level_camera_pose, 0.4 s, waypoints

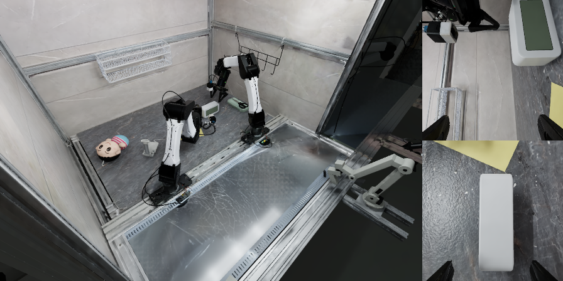R 31 701 1209, -36 87 -34, -66 2 75, 77. L -87 694 1026, 2 2 100, -1 100 -2, 90. Camera 807, 0 67 74, 100 0 0
R508675552464587466434502575077 L478674506502502600499600498090

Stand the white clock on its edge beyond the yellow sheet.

R508675552464587467434502575078 L478674506503502600499600498091
